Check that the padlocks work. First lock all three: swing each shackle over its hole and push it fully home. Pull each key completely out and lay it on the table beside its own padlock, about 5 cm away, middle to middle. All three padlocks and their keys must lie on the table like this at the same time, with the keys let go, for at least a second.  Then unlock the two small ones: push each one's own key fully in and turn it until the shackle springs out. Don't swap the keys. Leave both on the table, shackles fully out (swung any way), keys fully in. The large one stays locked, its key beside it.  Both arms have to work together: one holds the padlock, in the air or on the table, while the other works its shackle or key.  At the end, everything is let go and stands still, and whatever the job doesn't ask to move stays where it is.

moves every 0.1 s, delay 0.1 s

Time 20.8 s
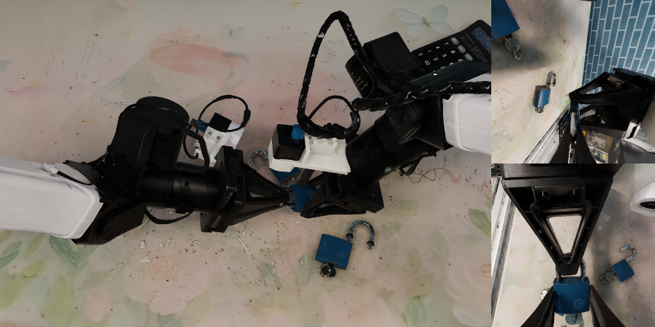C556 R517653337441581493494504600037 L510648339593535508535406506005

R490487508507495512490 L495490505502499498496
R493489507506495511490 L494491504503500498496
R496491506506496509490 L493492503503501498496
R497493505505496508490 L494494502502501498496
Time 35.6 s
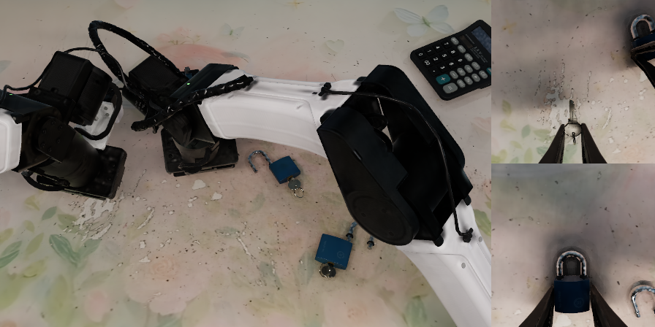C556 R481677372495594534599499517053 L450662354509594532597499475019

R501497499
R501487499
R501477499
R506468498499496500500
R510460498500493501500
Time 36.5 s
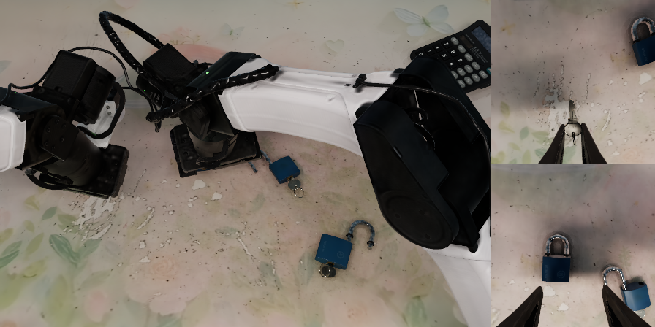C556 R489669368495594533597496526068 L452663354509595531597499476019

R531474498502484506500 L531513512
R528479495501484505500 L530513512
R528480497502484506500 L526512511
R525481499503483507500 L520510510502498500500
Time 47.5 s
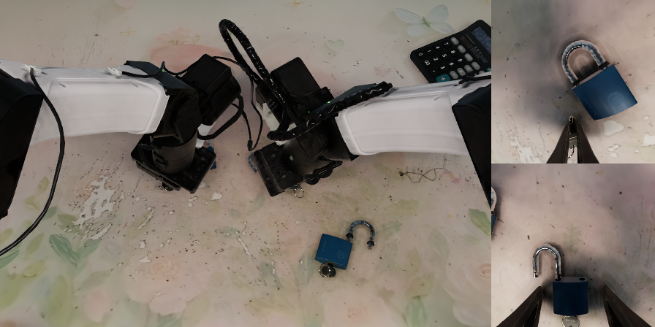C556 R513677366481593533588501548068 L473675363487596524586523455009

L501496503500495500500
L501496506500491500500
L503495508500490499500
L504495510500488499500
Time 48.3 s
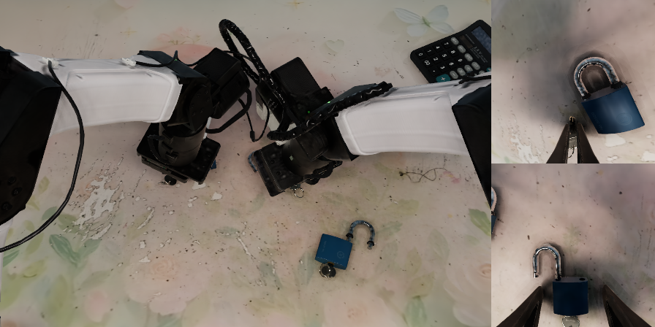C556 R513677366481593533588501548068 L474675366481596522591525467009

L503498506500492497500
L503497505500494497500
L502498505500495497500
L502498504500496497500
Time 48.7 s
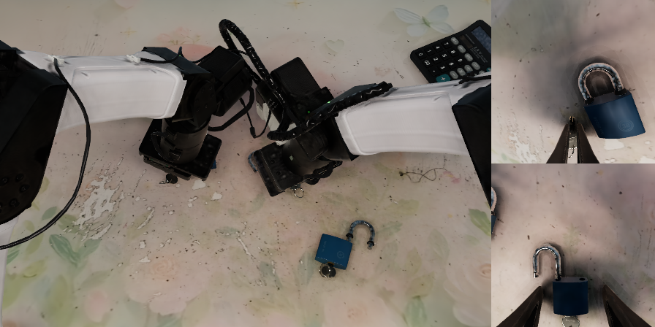C556 R513677366481593533588501548068 L474675367480596521592525470009

L503497505501497497500
L503498504501497497500
L503498503500498497500
L503498503
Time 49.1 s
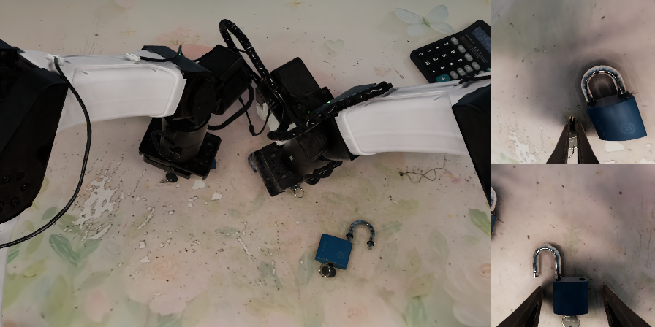C556 R513677366481593533588501548068 L473675367480596521593525472009

L503498502
L503498501
L503498501
L503498501
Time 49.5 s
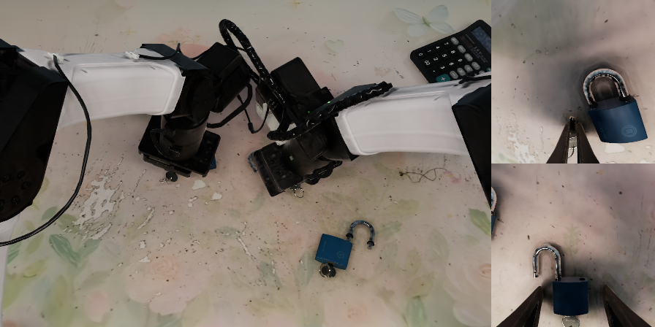C556 R513677366481593533588501548068 L473675368481596520593524474009

L503498500
L503498500
L502498500
L502498500
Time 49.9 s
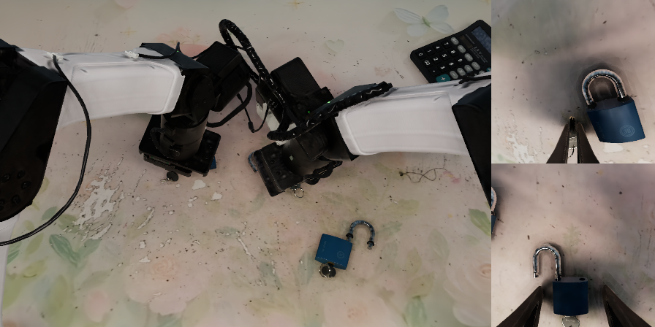C556 R513677366481593533588501548068 L474675368482596520594523474009

L501498501
L501498501
L501498501
L501498501
L501498501
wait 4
L499499500501500500517
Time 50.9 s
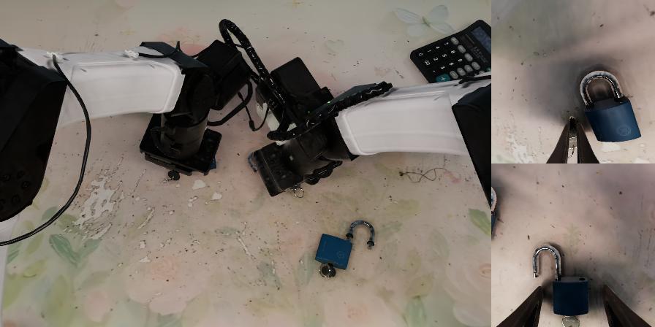C556 R513677366481593533588501548068 L474674368482596520594522474009

L499499500501500500517
L499498500501500500512
L500498499
L500494499
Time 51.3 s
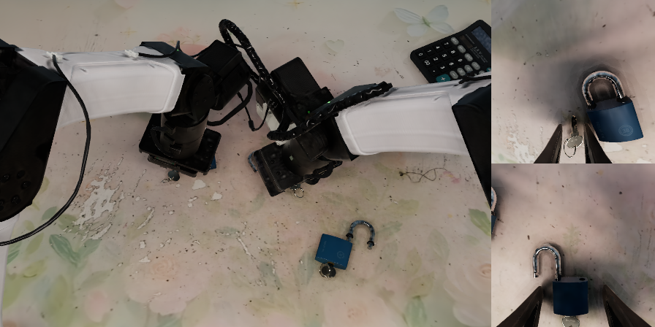C556 R513677366481593533588501548068 L474674368482596520594523474025

L500491499
L498485496500500492500
L496478494500499485500
L493476491501498479500
L492478492501498476500
L498487495501500482500
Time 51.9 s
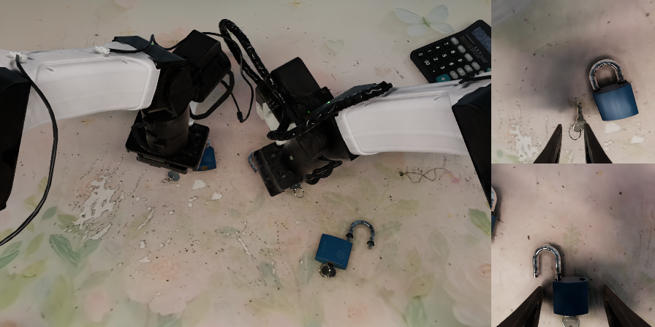C556 R513677366481593533588501548068 L471669366493598519596512477025

L504494497500502488500
L507498498500503493500
L505499497500502496500
L503499497500502497500
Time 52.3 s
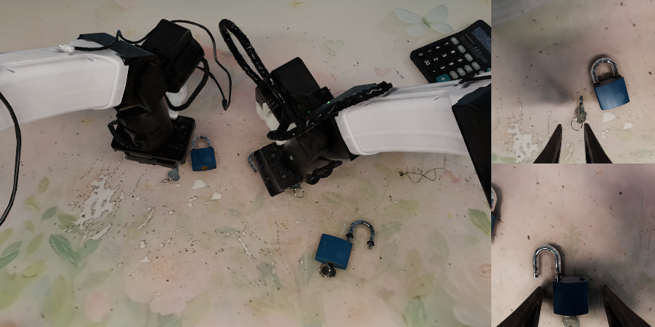C556 R513677366481593533588501548068 L470667366503598519597501478025

L501499497
L501498498
L501497500
L500496501
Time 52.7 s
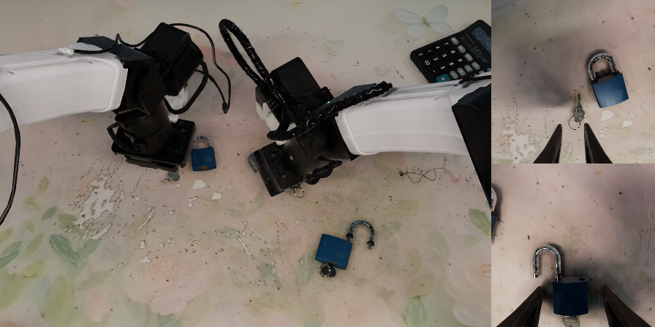C556 R513677366481593533588501548068 L471667365505598518597499476025

L500498501
hold
hold
hold
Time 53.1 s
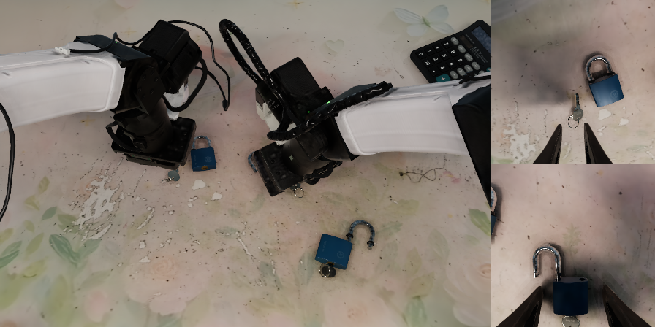C556 R513677366481593533588501548068 L471667365506598519597499476025

R500500500500500500460 L493495497499499496506
R499500499500500500460 L487489495498499491506
R499500499500500500460 L483478487497498484500
R499500499500500500463 L486469482497498479500
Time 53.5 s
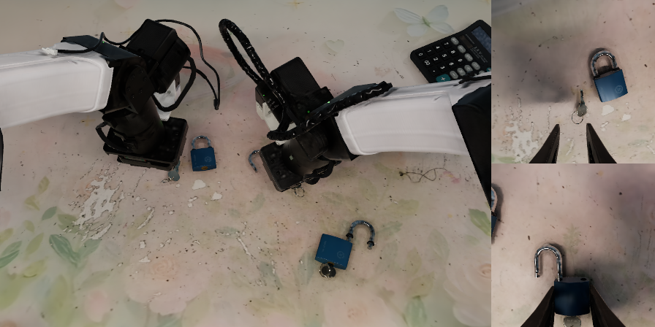C556 R513677366481592533588501548037 L466664364512598518597492479030

R500500500500500500464 L498466472496499476500
R500500500500500500464 L509467466494500474500
R500494500 L520473461492500473500
R500488499 L526476460491500473500
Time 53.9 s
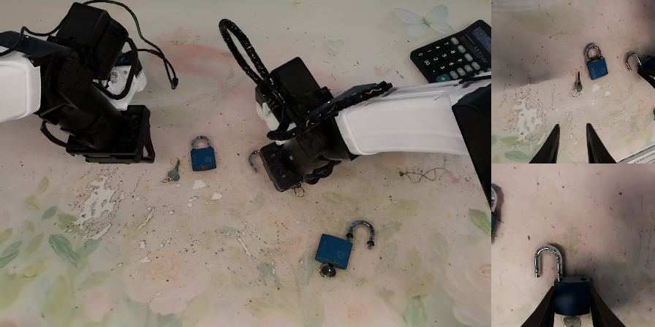C556 R513677366481593533588501548037 L463653358531593519594472481030

R500488500 L521486471492499480500
R499476501 L525485473492499480500
R499463501 L529484472492498478500
R498465502 L524488478493498482500
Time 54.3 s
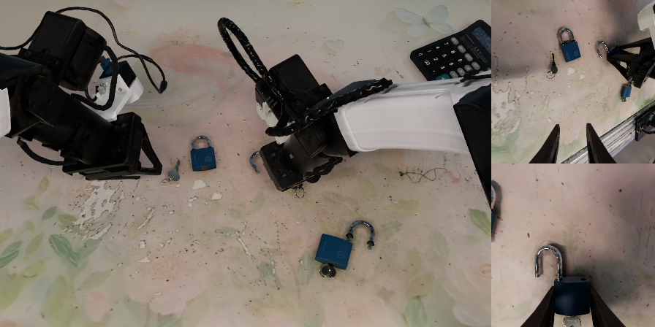C556 R513676366482594530588501548037 L468648349549586514587453484030

R498466501503495504490 L530484479495498479500
R499472498503491504490 L536482479495498476500
R500479497502491504490 L531487482495499481500
R499477494503486506490 L535483483495499479500
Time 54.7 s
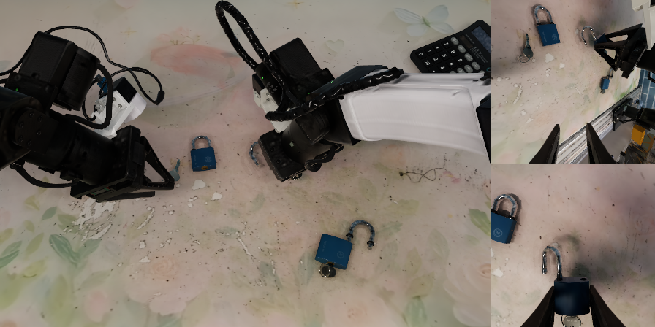C556 R512669366479593531585502553037 L474645339565575511576436490030

R501474491503482507490 L539482485496498476500
R501477491503485506490 L532487486496499480500
R500477489503482507490 L536484487496499478500
R499479485503478508490 L542481490497498475500
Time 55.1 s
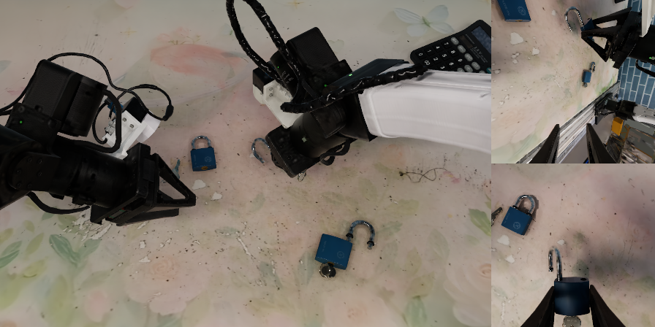C556 R513665365473591530579503562037 L480644334575566510566425495030

R500484485502482507490 L536484490498499480500
R500482484502480508490 L539483492498498477500
R498481482503478509490 L544480497498497474500
R499484484502482507490 L536483498499498479500
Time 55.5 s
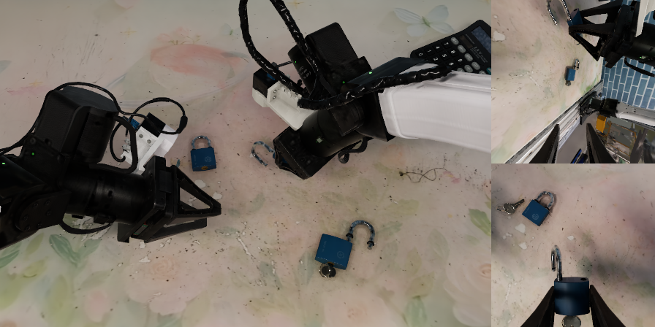C556 R513662362464590526567506574037 L489644330585552509553415500030

R499483481502480508490 L535484502499499480500
R498483478502477509490 L533483507501498480500
R500482474502474510490 L526488506501499484500
R501482472503472510490 L518488503501499489500
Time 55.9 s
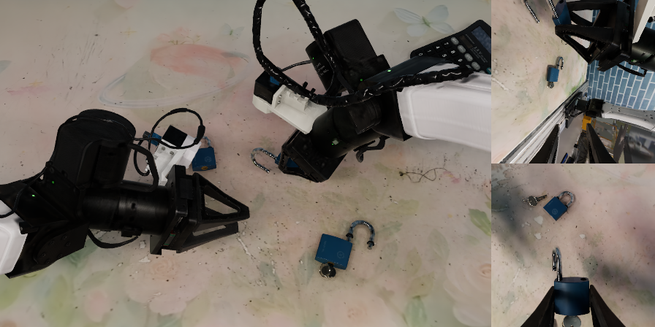C556 R514659357455587519550507586037 L498645328592538508538408506030

R500482470503471511490 L511483506504499491500
R499483468502470511490 L509486505504500494500
R500484467502470511490 L507491503503500496500
R499485467501471511490 L506493502502500497500
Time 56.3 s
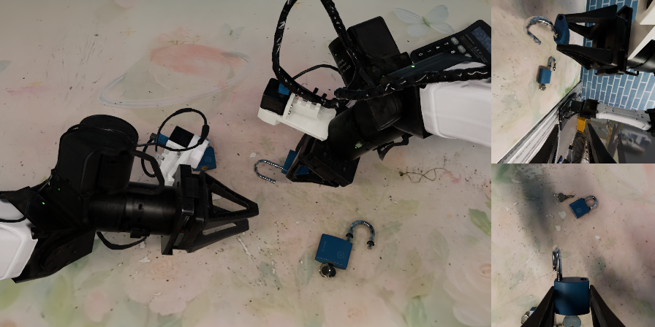C556 R515656352447584510530507595037 L499642329594534510533406505030

R499485472501478510490 L505495502
R498485474500480510490 L504497502
R498485476500482509490 L502499502
R499485477500483509490 L501499501
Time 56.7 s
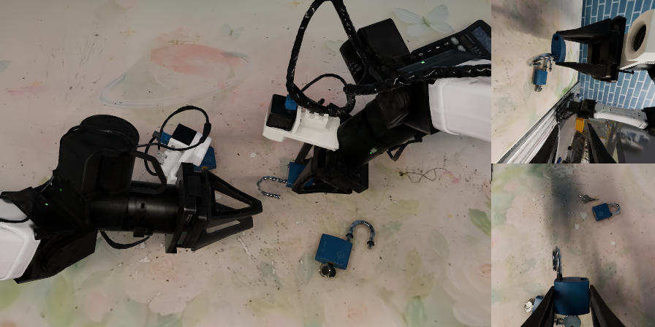C556 R516655346442582500509507599037 L500641329594531510531405504030

R499484480500485509490
R498484481500486509490
R498483482500486509490
R497483483499487509490
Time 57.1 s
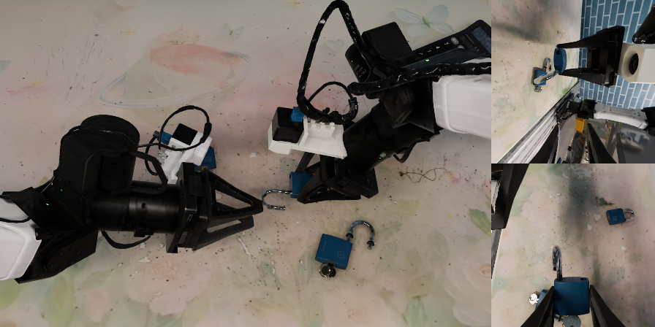C556 R517654342440580493496506600037 L501641329594531510531405504030

R497485486499490508490
R497487488498494507490
R498489489497496507490
R498490490496497506490
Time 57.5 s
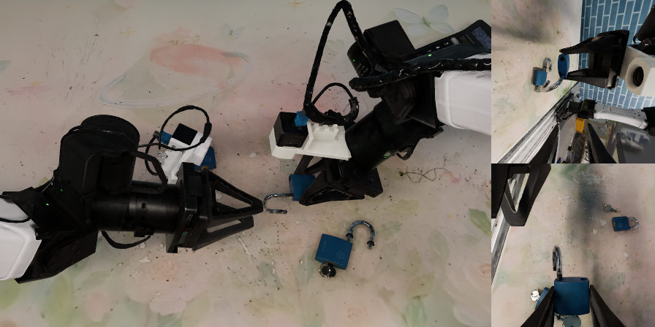C556 R517653341439579490488503599037 L501641329594531510531405504030

R498490490496498506490
R497490490496498506490
R497491492497499505490
R498492494498499504490
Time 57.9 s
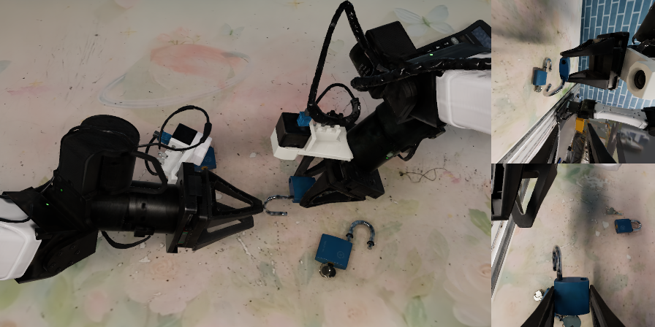C556 R517652340438577487486505599037 L501641329594531510531405504030

R499494496
R500496498
hold
hold
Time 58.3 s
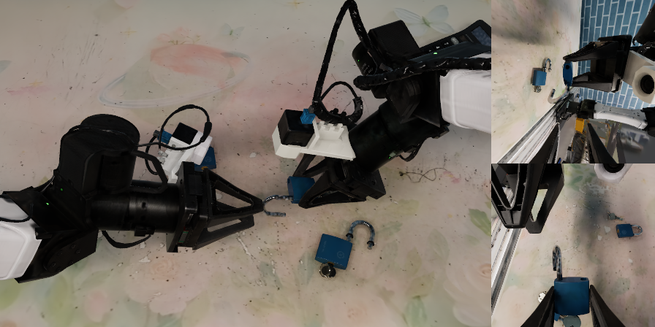C556 R516650338435575486486506599037 L501641329595531510531405504031

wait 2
L512498500
L524495499499499501500
L530500503
L528506508498497501500
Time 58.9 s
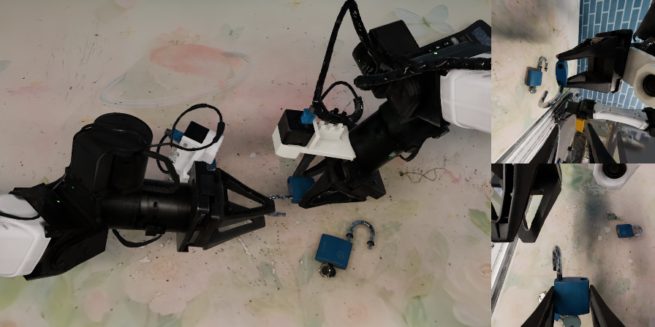C556 R516650338435575486486506599037 L507639328595531508531405502031

L514512513498496501500
L505509514499497499500
L499502515501497498500
L499498517501498497500
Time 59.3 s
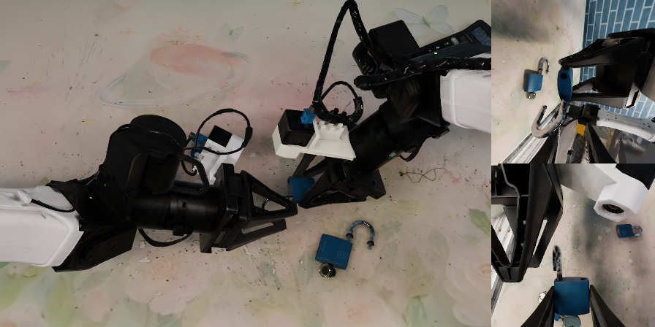C556 R516650338435575486486506599037 L511644330593534509534406505031

L497499520501499497500
L496500519
L496501516
L497499511502501498500
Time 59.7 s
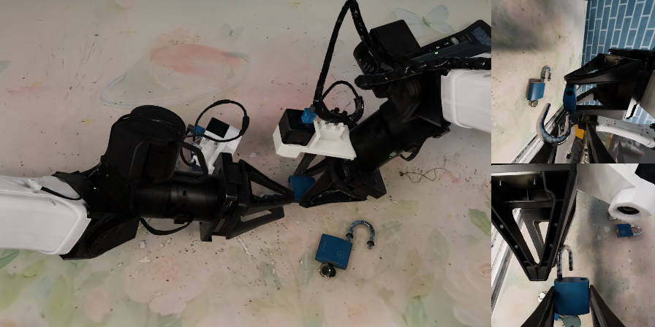C556 R516650339435575486486506599037 L510645335593534511534406507031

L497498508502501498500
L496498507502502498500
L495499509502501498500
L495500510
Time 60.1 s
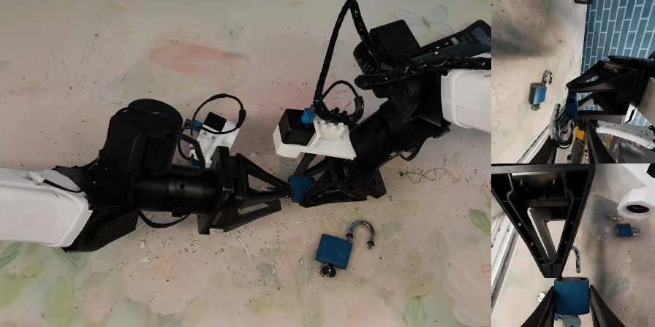C556 R516650339435575486486506599037 L509645338593534511533406506031

L495500509
L496499507
L497498504501502498500
L498498502
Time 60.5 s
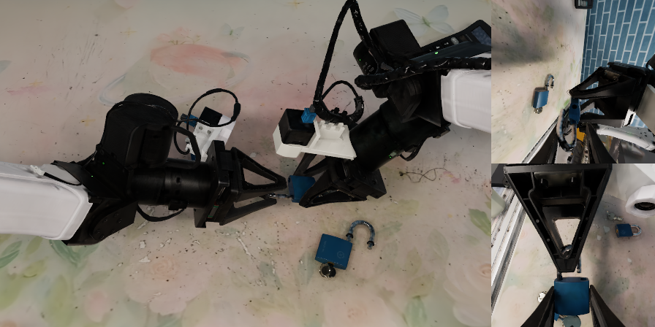C556 R516650339435575486486506599037 L508646340593534512533406506031

L499498501
L499499501
L499499501
hold
